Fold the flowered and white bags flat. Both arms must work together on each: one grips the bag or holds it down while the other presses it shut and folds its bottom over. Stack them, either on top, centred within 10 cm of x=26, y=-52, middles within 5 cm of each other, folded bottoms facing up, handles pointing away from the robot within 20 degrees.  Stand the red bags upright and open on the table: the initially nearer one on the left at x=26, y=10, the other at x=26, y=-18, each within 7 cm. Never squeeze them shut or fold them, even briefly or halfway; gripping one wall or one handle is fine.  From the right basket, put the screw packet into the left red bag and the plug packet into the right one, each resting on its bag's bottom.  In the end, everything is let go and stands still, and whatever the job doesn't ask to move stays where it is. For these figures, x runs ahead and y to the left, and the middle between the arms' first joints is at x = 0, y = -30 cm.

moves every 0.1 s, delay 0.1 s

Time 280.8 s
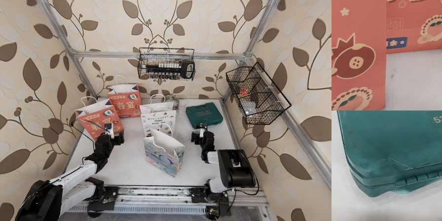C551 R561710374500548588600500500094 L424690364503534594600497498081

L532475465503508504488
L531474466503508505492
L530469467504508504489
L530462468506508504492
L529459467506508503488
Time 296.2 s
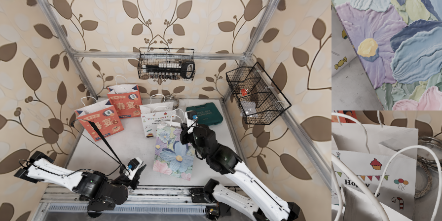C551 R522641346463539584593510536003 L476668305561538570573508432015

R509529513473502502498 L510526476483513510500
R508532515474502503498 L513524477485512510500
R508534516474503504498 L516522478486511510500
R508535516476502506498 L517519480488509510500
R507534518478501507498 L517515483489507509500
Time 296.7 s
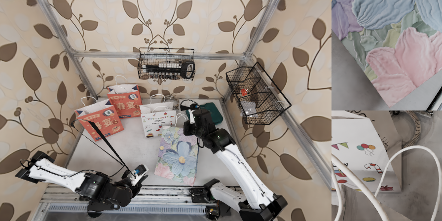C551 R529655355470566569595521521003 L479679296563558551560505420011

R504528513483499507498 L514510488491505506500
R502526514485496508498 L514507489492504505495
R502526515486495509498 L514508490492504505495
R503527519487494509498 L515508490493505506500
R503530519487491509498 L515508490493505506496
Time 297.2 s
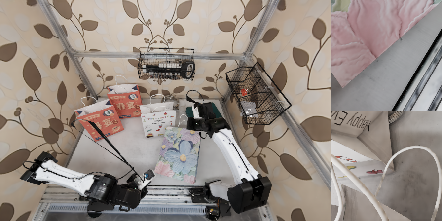C551 R535668364467579552594534509003 L483686291559570541554504416003

R502530519488489510498 L516508489493505506500
R503529519490487510498 L517508489493505506500
R503527517491485510498 L527508495495503504500
R502526515492484511498 L537507500497502502500
R502525514492483511498 L547506504498501500500
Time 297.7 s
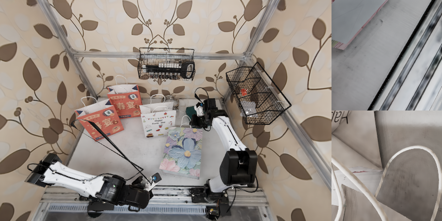C551 R540681372457582537590543508003 L487691287554578533550502413000

R498516506495486509498 L538500503
R499517504495485509498 L540499504499500497500
R502518503495484510498 L542500504
R506524509494483511498 L550504506499499498500
R504521503494487509498 L538502505
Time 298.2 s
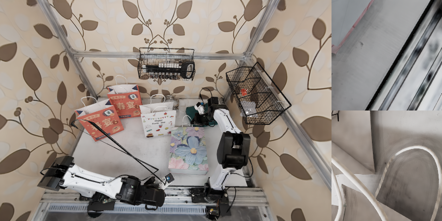C551 R545691381444580524583553517003 L502696287551580532551502414000

R497511494496490507498 L538501507
R491499488498493506498 L540502508500500498500
R490494490499494505498 L546505509
R491495491499496505498 L537505507
R492495492499496504498 L530504507
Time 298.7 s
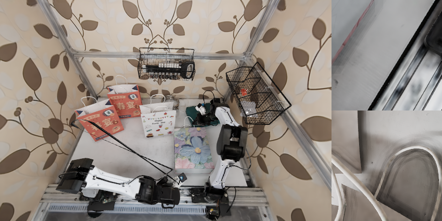C551 R548696382440578518580557521003 L516700288550580532552502415000

R493497493498497503498 L527502508
R495498494499498502498 L528502509500500499500
R496499497 L525503509
R497499499 L521503507
R498500499 L517502507
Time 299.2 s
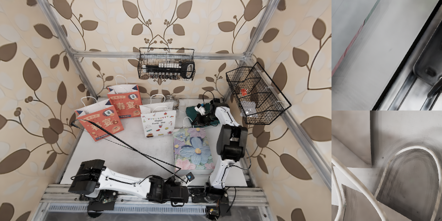C551 R546695381437576515577560522003 L524702290551580532552501415000

L516502506
L515502507
L516503507
L516503507
L513502506
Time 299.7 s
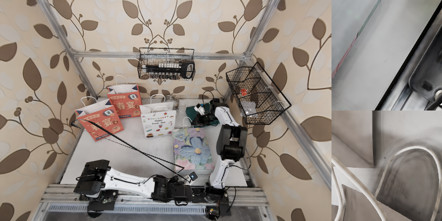C551 R546695381437576515577560523003 L528703290550580532552501415000

L510501505
L508500505
L508500505
L508500505
L506500504
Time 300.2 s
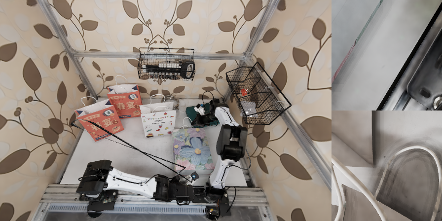C551 R546695380437576515577560522003 L529703291551580532552501415000

L504500502
hold
hold
hold
hold
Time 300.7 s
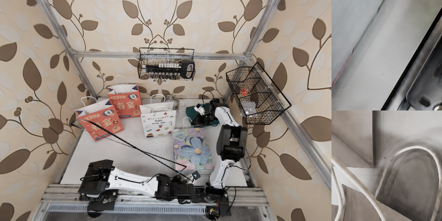C551 R546695381437576515577560523003 L531703292551580532552501414000

hold
R501506500 L502501507
R501512500499501500498 L506500514
R501517500 L508500519
R501519501500502500498 L510500520
R501519503 L509500518
R501520504 L510500517
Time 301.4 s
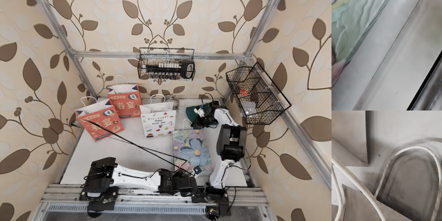C551 R545698380437576515577560522003 L533703297551580533553501415000

R501514505 L507500522
R501511504 L505500528
R501509504501501499498 L502502529
R501510503 L502504528
R501512498500501500498 L503506527
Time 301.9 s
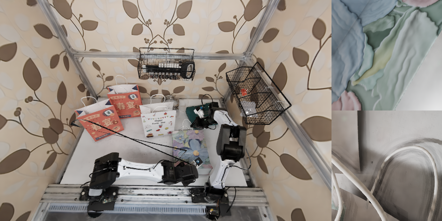C551 R546702381437575518577559523003 L536704308550581531553500415000

R501512495 L504506529
R501513492498500500498 L505509531
R500511490497501500498 L504510533502499498500
R500512488496501501498 L503515532503499499500
R500512487496501501498 L501519530
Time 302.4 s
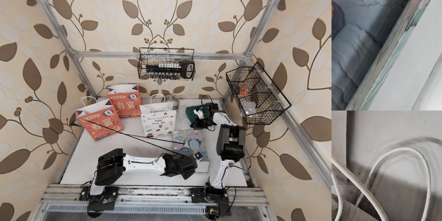C551 R546705383438575524578556527003 L538708316551581529551499414000

R499508487495501502498 L500515521
R499507487495501502498 L499517516
R499506488495501502498 L500516512
R499506490497501502498 L499518511
R500505493497501502498 L497518509
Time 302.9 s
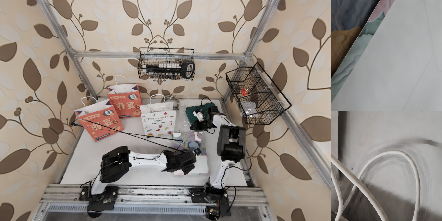C551 R546709381438575524578556528003 L539712323552580530551499414000

R500506494499501502498 L495516506
R500506496 L494514503
R500508496501501502498 L494514500
R500506499503501502498 L494514498
R501505500 L494516498
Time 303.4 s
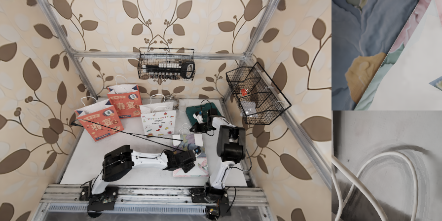C551 R545712379438575524578557527003 L540714326553579531551500414000

R502504501 L493517498
R502504502 L494515498
R502503501 L494512498
R502503501 L494511498
R503503501 L493511498
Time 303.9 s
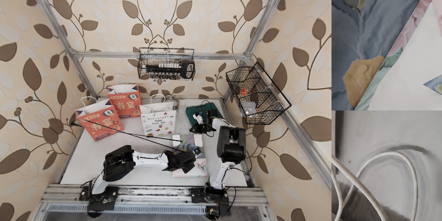C551 R545712378437574526578556528003 L540716326553579531551500414000

R502503501 L493511498
R502503501 L493511498
R501503500 L493509498
R501503499 L494508498
R500503498 L495506498
R500503498 L495506498
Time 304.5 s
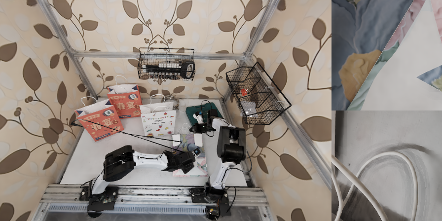C551 R545712379437573527578556529003 L540717326553579531551500414000

R500503499 L495506498
R500503499 L495506498
R500502499 L495505498
R500502499 L495505498499500503500
R500502499 L495505499
R500502499 L495505499
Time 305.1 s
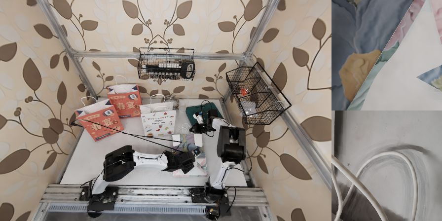C551 R545712379437573526577556529003 L540717326553579531551500414000

L496504499
L497504499
L497503499
L497503499
L497503499
L498503499
L498503499
L498503499
L498502499
L498502499
L498502499
L498502500
L498502500
L498502500
L498502500
L498502499
R500500499499500499526 L498502500
R500500499499500499526 L498502500
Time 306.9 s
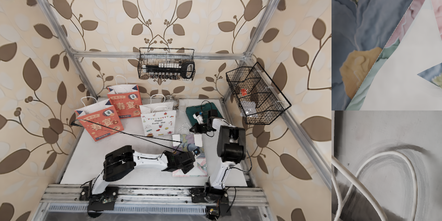C551 R545712379437573526577557528006 L539718326553579531551500414000

R500500501500500500518 L499502500
R500495507504500501500 L499502499
R499494509505499501500 L499502500
R498494508505499501500 L499502500
R505484505505499501500 L499502500
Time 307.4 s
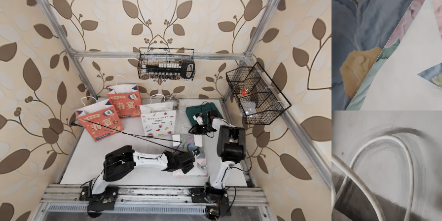C551 R546714377438575523578557525027 L539718326553579531551500414000

R512475501504499501500 L499502500
R516466497504499501500 L492483495
R518459493503499501500 L485465491
R506455490509498502500 L475460483
R493454490514497502500 L476454479501500496500
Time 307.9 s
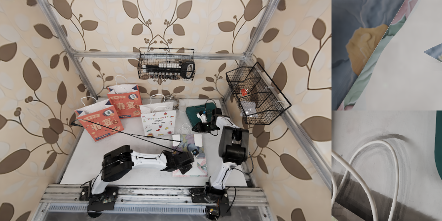C551 R552707378439575526579556524027 L533718324546584530551502414000

R486459489517497503500 L487448482503499489500
R481467490518497503500 L497443481505499484500
R477473495519497503500 L501440481505498481500
R477476499519497503500 L505438483506498478500
R477475502520498503500 L506437484506498477500
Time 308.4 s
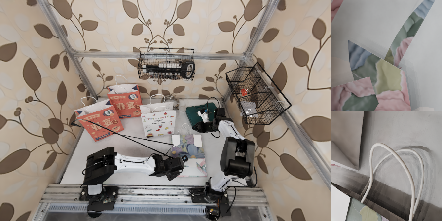C551 R549696375440570538580550534027 L514716314534590527549507413000

R478473503522499504500 L505438483505497477500
R478473503521499504500 L506441484505497477500
R478471504522499503500 L505442483505497477500
R477470506523498503500 L503443482504497478500
R478472505522499503500 L503445483504497478500
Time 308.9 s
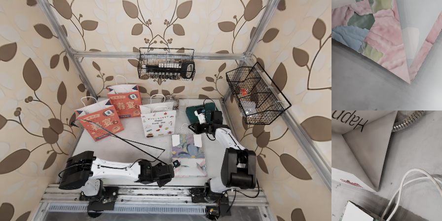C551 R541691374438561550578543545027 L502708305535589528548508413000

R479471504523499502500 L502445481503497478500
R480469504524500502500 L500447480503496478500
R481468504523500502500 L500449481502496479500
R479464503526501503500 L510454489502496479500
R476461501528501505500 L520460497501495479500
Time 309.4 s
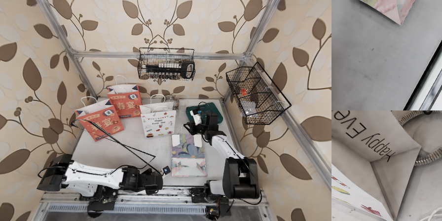C551 R533684374436548560576533555027 L490701296537588530548509413000

R474458497530501506500 L526465502501496479500
R475453496532502507500 L529466501501497479500
R478450495533503508500 L530465501501497479500
R480449493534503509500 L531464501501498478500
R483449491534504509500 L531465501501498479500
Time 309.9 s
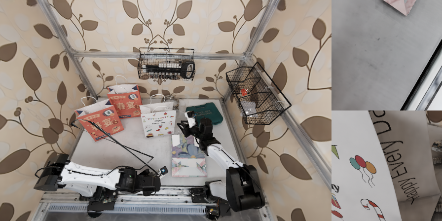C551 R522676372433527569574520564027 L488700296537588531550510414000

R484449489534504510500 L530469500501499481500
R486450489533505510500 L526476500501499485500
R488451490531505510500 L521483500500500489500
R492457492527505509500 L515489501500500492500
R495465495523505507500 L510493500500500494500
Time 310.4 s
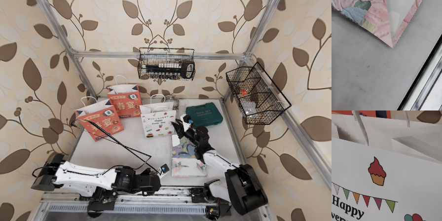C551 R513665368432500573573504568027 L494693296548582532552503415000

R496472496519505506500 L506496500500500497500
R496476496516504505500 L503498500
R497479495514503504500
R498481495513503503500
R497482495513503503500 L499502500
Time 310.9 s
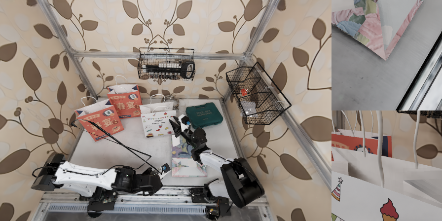C551 R510660368433486573574497567028 L496692296551580532552501415000

R496483495512503503500 L499502500
R498485495510503503500 L499502500
R502485496509503503500 L499502500
R503486496507503503500 L499502500
R503489496506502502500 L499502500
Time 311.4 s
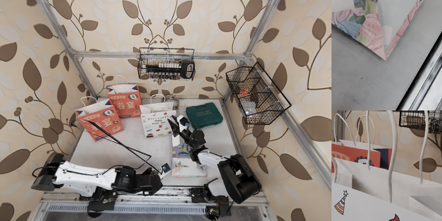C551 R508657367434480573575492566028 L496692296551580532552501415000

R503491496505502502500 L499502500
R502492496505502502500 L499502500
R502493496504501501500 L499502500
R502497497
R502499499
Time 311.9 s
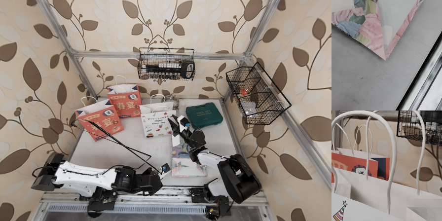C551 R508655367435476572576490564028 L496692296551580532552501415000

hold
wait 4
R491495510
R481490521
R480489523
R478492525
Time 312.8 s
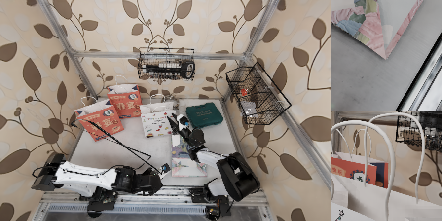C551 R506652370436474572576489564028 L496692296551580532552501415000

R479496523
R478498523
R479498521
R485502514
R490503509
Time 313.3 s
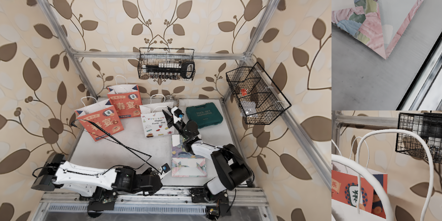C551 R500649377436473572576489564028 L496692296551580532552501415000

R493505506498500499473
R494504505498499500473
R494504505499499500490
R494505505
R495505504
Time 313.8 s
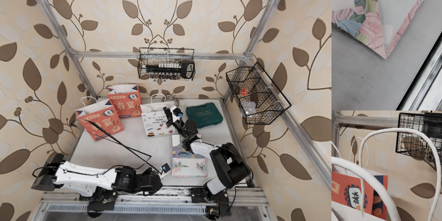C551 R499649378436473572576490564003 L496692296551580532552501415000

R496504502
R497504500
R497504499
R498492499
R498481499
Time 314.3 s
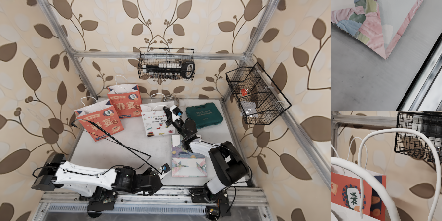C551 R499649379436473572576490564003 L496692296551580532552501415000

R496473505492497503498
R496466509486496507498
R498464511481495511498
R501467511478495513498
R505475510475496512498
